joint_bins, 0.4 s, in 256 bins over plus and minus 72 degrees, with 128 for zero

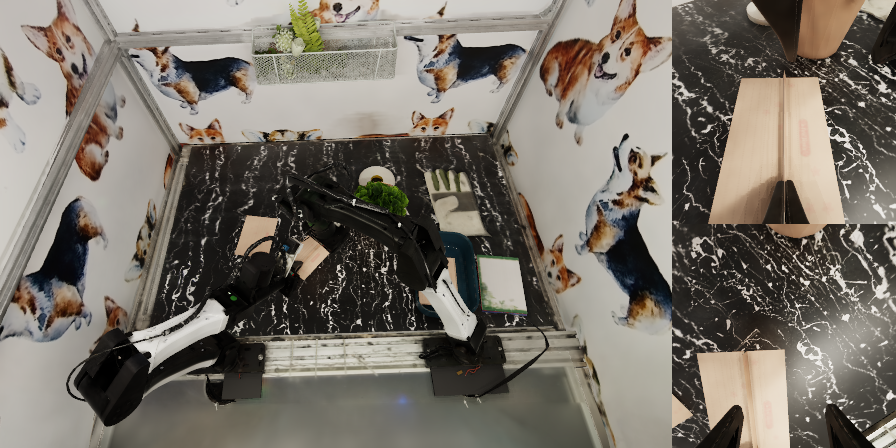R joints 54 127 124 -87 11 99, 267 28 140, 14 -12 -98, -68 -73 0, 57. L joints -41 52 14 5 0 -1, 221 115 95, 63 -54 -56, -65 -76 0, 2. Camera -191 1 983, 52 1 -86, -3 -100 -3

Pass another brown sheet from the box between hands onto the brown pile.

118 73 54 152 126 89 159 172 148 125 155 132 130 0
